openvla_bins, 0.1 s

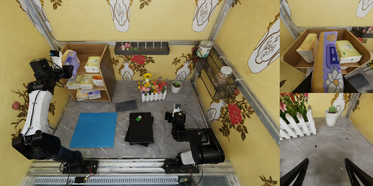R 255 147 930, 12 -41 90, 99 8 -10, 89. L -424 -154 742, 8 -53 85, 100 5 -6, 35. Camera 882, -1 -64 -77

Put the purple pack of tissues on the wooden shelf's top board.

128 128 128 128 128 128 255 128 121 135 128 128 128 84
